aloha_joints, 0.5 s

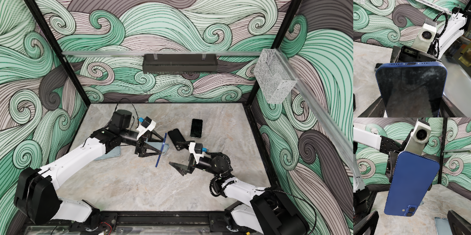R joints 28 70 14 69 -44 10, 211 -56 249, 28 94 17, 96 -29 0, 93. L joints -28 82 63 -18 69 17, 227 6 279, -18 -96 -22, -95 11 30, 71. Camera -133 -63 885, 65 0 -76, 0 -100 0
[-0.483, 1.436, 1.098, -0.321, 1.202, 0.304, 0.76, 0.496, 1.216, 0.245, 1.203, -0.770, 0.178, 1.00]

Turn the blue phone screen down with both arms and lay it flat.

[-0.449, 1.552, 1.212, -0.521, 1.283, -0.388, 0.62, 0.499, 1.218, 0.249, 1.189, -0.707, 0.169, 1.00]
